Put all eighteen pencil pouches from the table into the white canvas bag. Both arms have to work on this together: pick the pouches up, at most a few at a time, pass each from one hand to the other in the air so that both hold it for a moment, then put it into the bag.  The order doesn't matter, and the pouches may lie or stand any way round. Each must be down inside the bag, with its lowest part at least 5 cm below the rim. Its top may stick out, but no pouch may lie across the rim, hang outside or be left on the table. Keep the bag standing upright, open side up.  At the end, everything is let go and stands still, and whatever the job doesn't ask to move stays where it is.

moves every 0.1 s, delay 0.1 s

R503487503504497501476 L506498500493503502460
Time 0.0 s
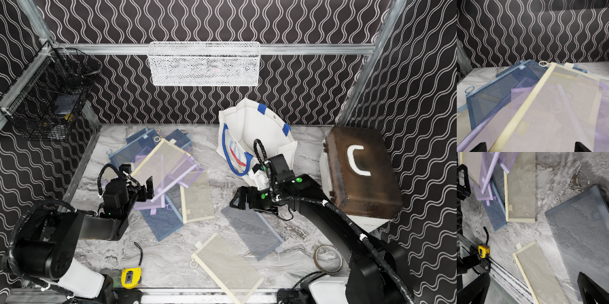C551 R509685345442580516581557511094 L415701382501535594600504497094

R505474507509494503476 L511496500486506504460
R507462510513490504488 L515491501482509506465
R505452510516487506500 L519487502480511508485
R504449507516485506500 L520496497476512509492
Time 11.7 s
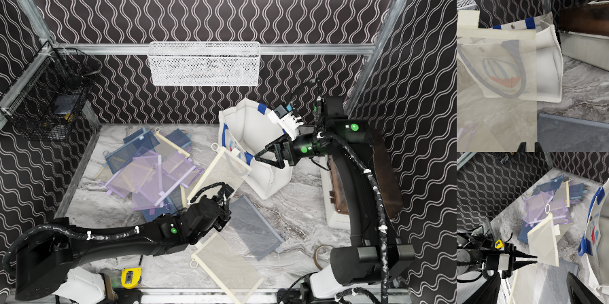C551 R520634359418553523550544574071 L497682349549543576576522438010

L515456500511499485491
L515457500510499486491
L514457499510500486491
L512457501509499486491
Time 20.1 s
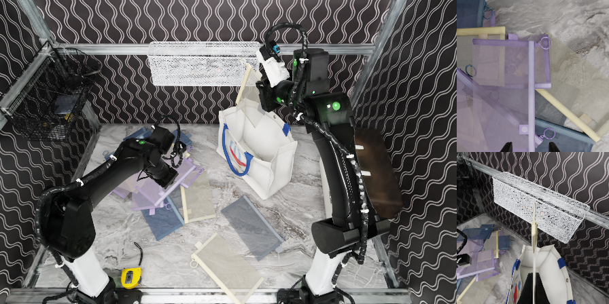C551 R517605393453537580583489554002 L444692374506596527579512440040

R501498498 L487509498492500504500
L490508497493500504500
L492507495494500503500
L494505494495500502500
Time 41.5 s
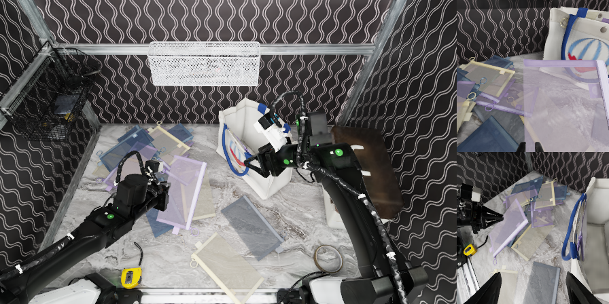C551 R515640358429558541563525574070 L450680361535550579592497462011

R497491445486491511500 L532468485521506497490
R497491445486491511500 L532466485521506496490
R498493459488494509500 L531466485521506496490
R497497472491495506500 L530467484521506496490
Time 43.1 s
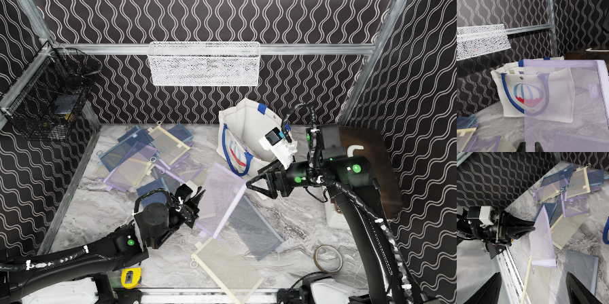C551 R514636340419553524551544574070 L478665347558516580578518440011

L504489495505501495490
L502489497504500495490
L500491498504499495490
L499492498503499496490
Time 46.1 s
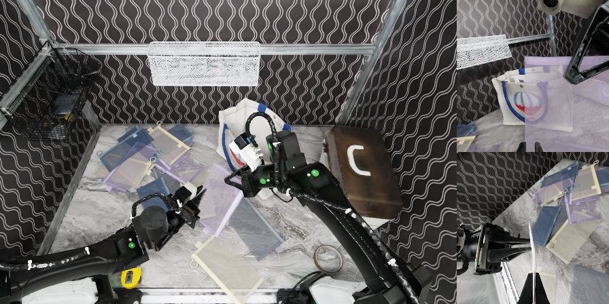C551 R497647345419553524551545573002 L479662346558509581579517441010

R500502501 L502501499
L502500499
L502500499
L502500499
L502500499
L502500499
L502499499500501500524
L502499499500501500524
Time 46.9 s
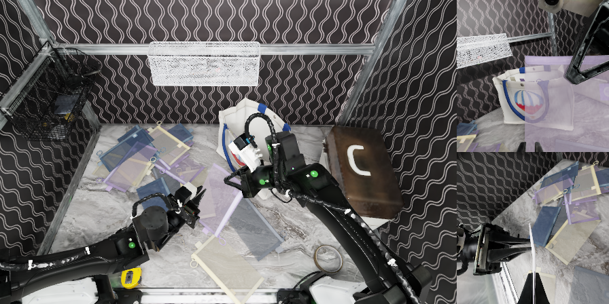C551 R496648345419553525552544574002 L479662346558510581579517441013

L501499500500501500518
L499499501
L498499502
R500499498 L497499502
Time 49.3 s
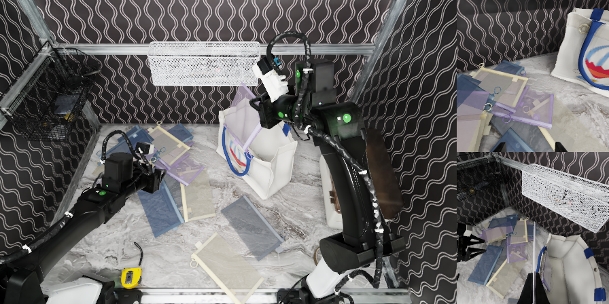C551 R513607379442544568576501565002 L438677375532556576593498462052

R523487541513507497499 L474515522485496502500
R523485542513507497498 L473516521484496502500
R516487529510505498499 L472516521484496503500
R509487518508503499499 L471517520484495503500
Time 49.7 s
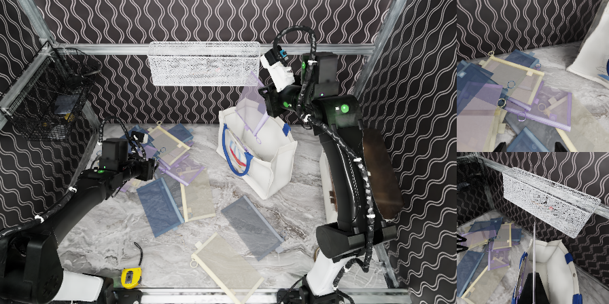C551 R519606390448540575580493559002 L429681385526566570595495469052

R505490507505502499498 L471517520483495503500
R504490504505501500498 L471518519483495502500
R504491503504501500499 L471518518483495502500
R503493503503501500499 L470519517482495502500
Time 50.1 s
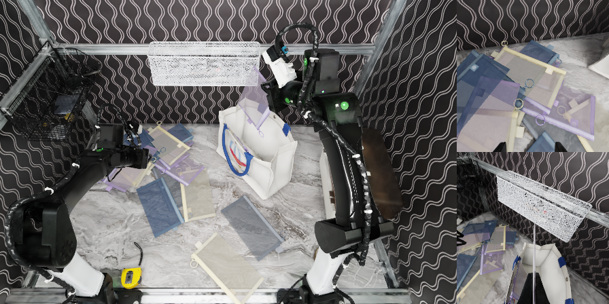C551 R521605393449538577581490558002 L420685396520575563597494476052

R502495502 L471520516482495502500
R502496502 L470520516481494502500
R502499502 L471520511482494502500
R501501502 L474519507482495502500
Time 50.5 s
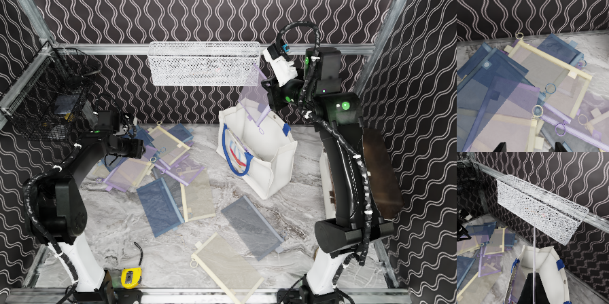C551 R521604393449536578581489558002 L412688406516583554598493483052

R501501502 L477517502484495502500
L484513496487497502500
L486513494488497502500
L486512494489497502500
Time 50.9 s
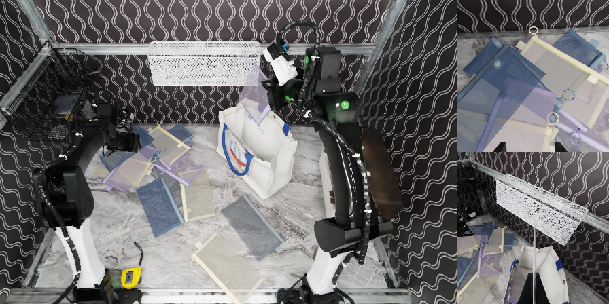C551 R521604394449536578581489558002 L407691411513588547599492487052

L486511497490497501500
L485512496490497501500
L486512495490497501500
L487511495490497501500
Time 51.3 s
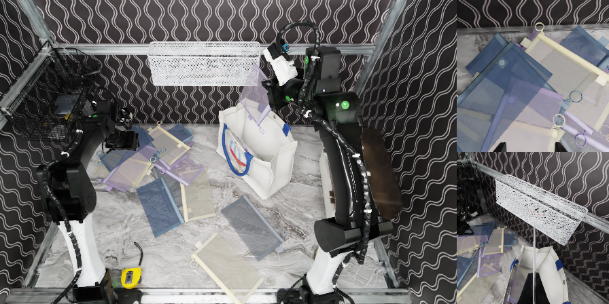C551 R521604394449536578581489558002 L404692413512590543599492489052

L488510495490498501500
L489510494491498501500
L490510491492498501500
L492510489492498501500
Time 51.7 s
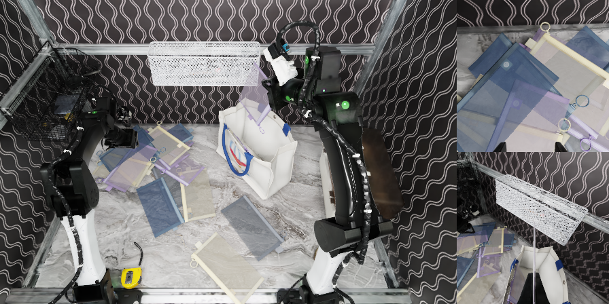C551 R521604394449536578581488558002 L402693415511591540599493491052

L493508489493499501500
L494508490494499501500
L494508491494499501500
L494508491494499501500
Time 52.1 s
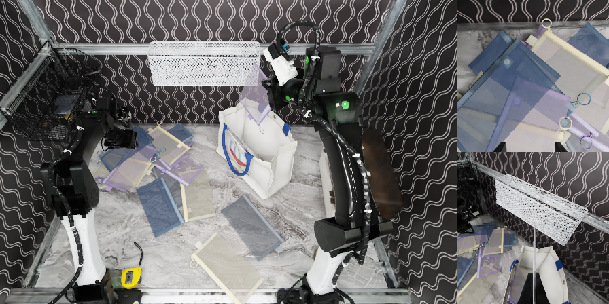C551 R521604394449536578581488558002 L402694415510592539599493491052

L494507492495499501500
L496505495497499500500
L498502497
hold
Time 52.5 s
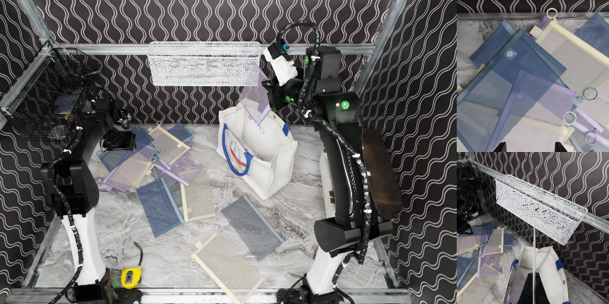C551 R521604393449536578581489558002 L400695413509593535599493492052

hold
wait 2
R497513502498501499499 L503508512504502500500
R494525505496501498499 L505517524508505500500
R492537508494501496499 L507526529509505500500
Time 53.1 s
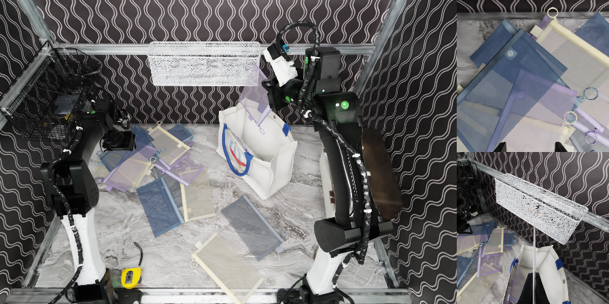C551 R521606394450538578581489557002 L400696414509593536599493492052

R490536508495501496499 L509533529508506499500
R488531506498501496499 L509532522505504499500
R488529505499501497499 L508526518505503499500
R490526504500500497499 L508520512504503499500
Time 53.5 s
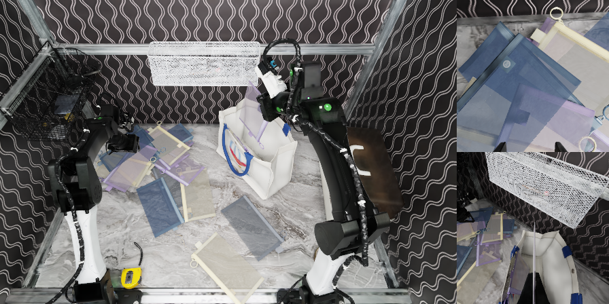C551 R519622397454549574582492557002 L400706420510591539599494489052

R491524505500500497499 L508517509504502499500
R491525505500500497499 L508517507503502498500
R489527505499500496498 L509518506502502498500
R489531505498499496499 L509520506502502498500
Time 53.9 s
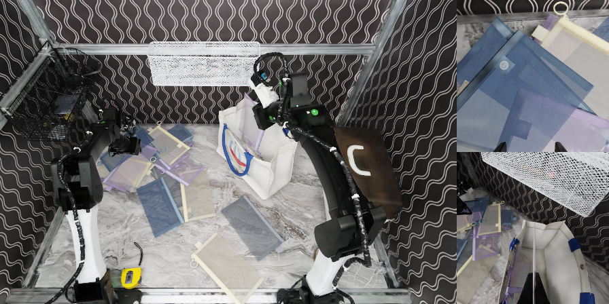C551 R517633399456555571582491557002 L400710421510591541599495489052

R489532506498499496499 L508520505502502499500
R490538508497500496499 L509518502501502499494
R489543509496500496498 L509518499499502498494
R488546509495499495499 L509518496498502498460
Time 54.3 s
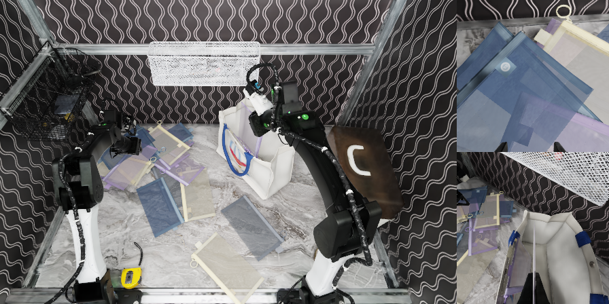C551 R515643400459559569582490557002 L399711424509589545599496488049

R489548509494499495499 L510518495497502498460
R490546508495499495499 L510518493496502498472
R491543506495500496499 L509517493495501498490
R491539505496499496499 L509503493495501498490
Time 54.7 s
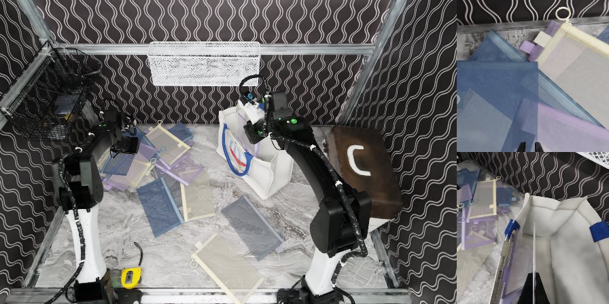C551 R514656403462566565581490557002 L400712425510588546599496487011

R491536505497499497499 L509487493496501498491
R492527503498499498524 L508474491495501498491
R493519502499499499524 L507460491497501498491
R493511501499499499517 L504450491
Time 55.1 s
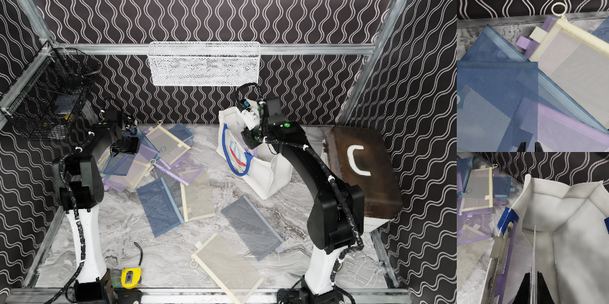C551 R513664404464569563581490557016 L401710423511590542599494487010

R494509500 L503445488
R497498492501498501500 L511445482506501499491
R500486484503497504500 L520439479511503499491
R504474477505497506500 L530438479517504499491
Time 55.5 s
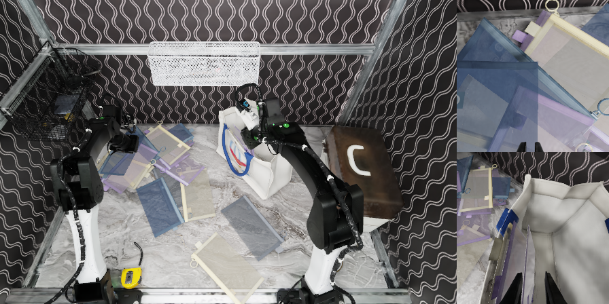C551 R513665404464569563581490557025 L402705417512592536599493487010

R507457472508496508500 L537440486522505498491
R507448469509495510540 L539447491524504497491
R508452467506494511540 L537453494524503497491
R506465462498491513526 L535454495525503497491
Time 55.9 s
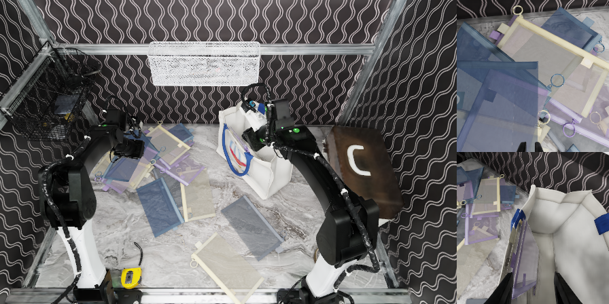C551 R515654396459562567581491558054 L414697406516589543598493480010

R503477458491488514506 L535452496525503497491
R501485452485486514500 L535449496526502497491
R499484448483485515500 L534448496526502497491
R497478444484484516500 L534449495526502497491
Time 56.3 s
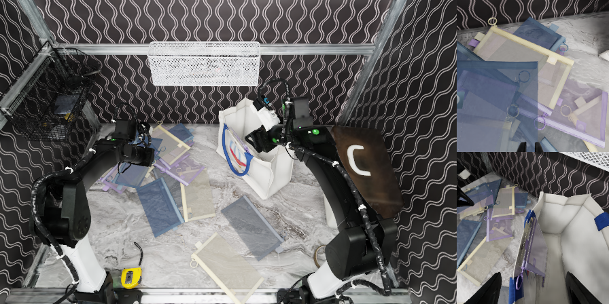C551 R519647388448561560577503564069 L426694399520583552596493473010

R497473441485484517500 L533450494526501497491
R497473439485484517500 L533451494526501496491
R497474439484483517500 L533451493525501496491
R497475439484483517500 L532450493525501495491
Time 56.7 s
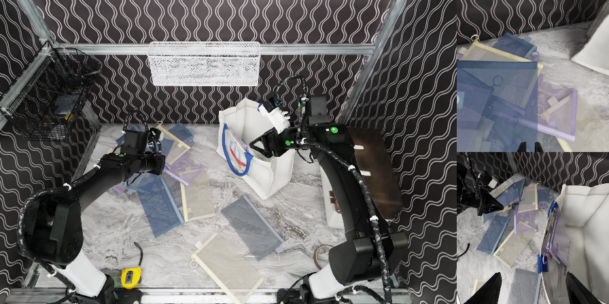C551 R520641375434560545568522570069 L438691392525575561594496466010

R498476439483483517500 L532449493525500495491
R496482451487487513500 L533449491525500495491
R494487464491490510500 L533449491525500494491
R493493476494493507500 L532450490525500494491
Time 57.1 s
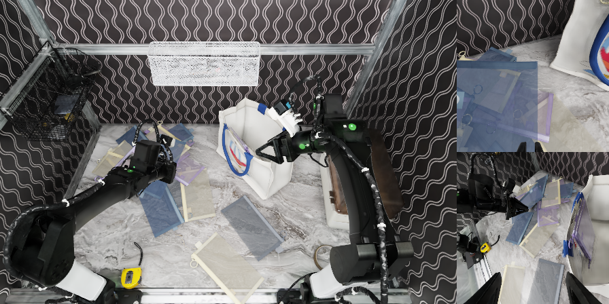C551 R522636364423556531557538573069 L450687385530566568592500460010

R494493482496495505500 L531449490525499493491
R495493486498496505500 L531449490525499492491
R496493488499497504500 L531448490525499492491
R497493491499497504500 L531448489524499491491
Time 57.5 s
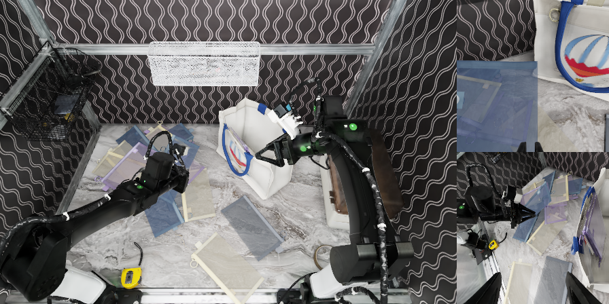C551 R521636361421555526553543573069 L462684377535557575589505455010

R498495493 L530447489524499491491
R499496495 L530446488524499490491
R499498498 L530446487524499489491
L530447486523499489491
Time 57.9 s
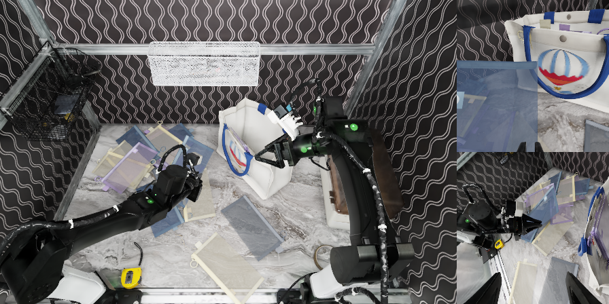C551 R520634359418553523550545574069 L475680371540546579586510451010

L529447486523499489491
L529448486523499489491
L529452485522499490491
L530457485520499491491
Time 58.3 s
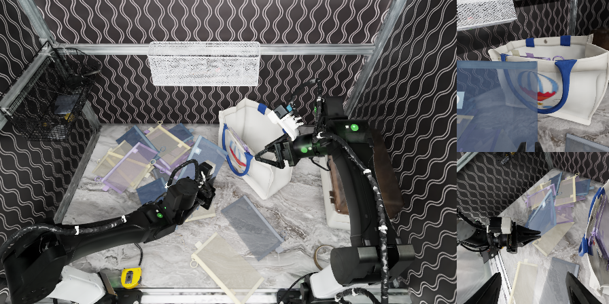C551 R520634358418552523550545574069 L486674363546532583584514448010

L529459484519499491491
L517462492516498491491
L515459494515498490491
L514458494515498489491
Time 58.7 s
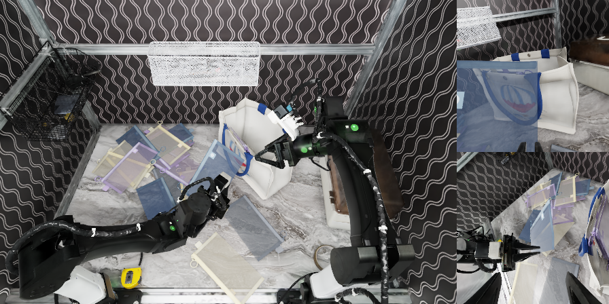C551 R520634358418552523550545574069 L497672357551522583581520445010

L516459492514498490491
L513462494512498490491
L510460497511498490491
L508458499511498489491
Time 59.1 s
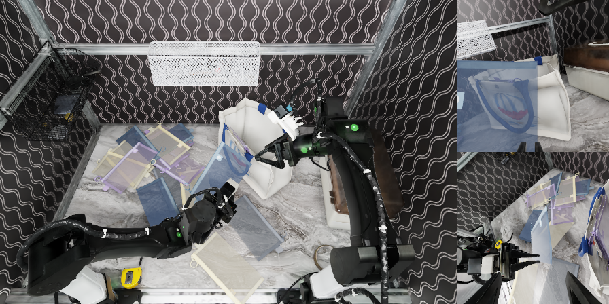C551 R520634358418552523550545574069 L502671353552516584580524446010

L509457498510498489491
L510459497509499489491
L509460497509499489491
L507461498508498489491
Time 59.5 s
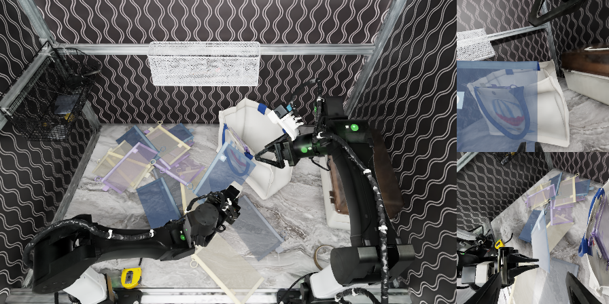C551 R520634359418552524550545574069 L504669352553512584580526446010

L507462498508498489491
L507461498508498489491
L505462500507498489491
L502464501506498489491
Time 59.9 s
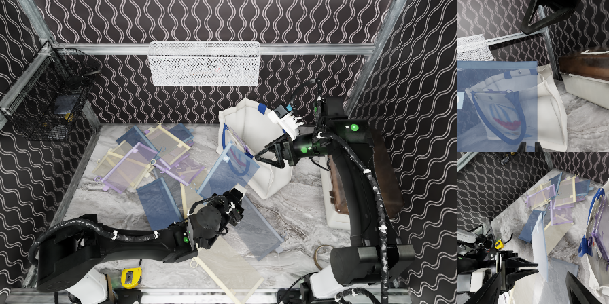C551 R520634359418552524550545574069 L507668351554509584580527446010

L500465502506498490491
L500466502505498490491
L500467502505498490491
L500467502505498490491
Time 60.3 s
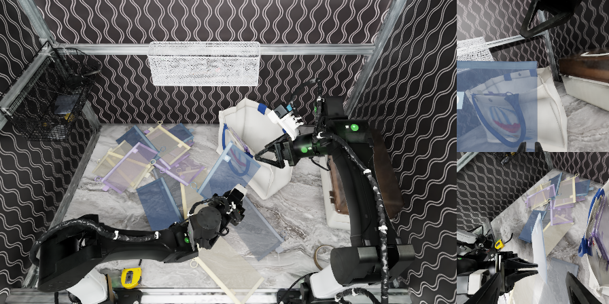C551 R520634359418552524550545574069 L507667351554507584580527447010

L500470501504499491491
L499479500503499494491
L498487499502500496491
L498492499
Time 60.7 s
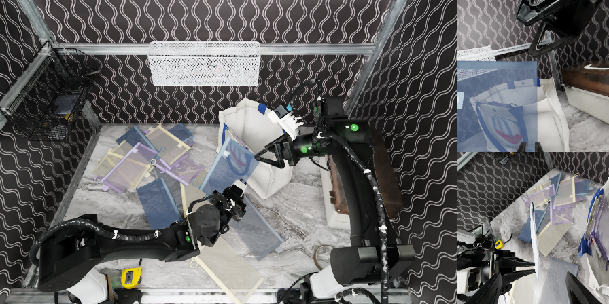C551 R520634359418553524550544574069 L508661351553501585583524449010

L498494499
L498496499
L498497499
hold
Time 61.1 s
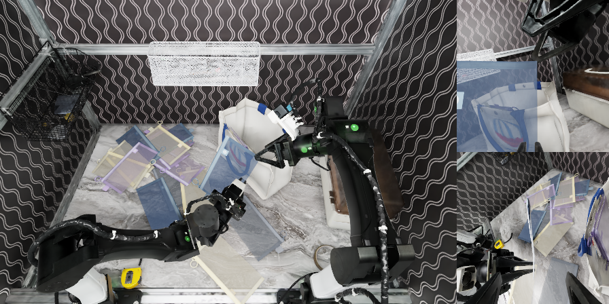C551 R520634359418553524550544574069 L508659351553499585583522449010

L500502500
L500504500
L500504500
L500504500
L500504500
L500504500
L500504501
L495517498496506501491
L491530496494512499491
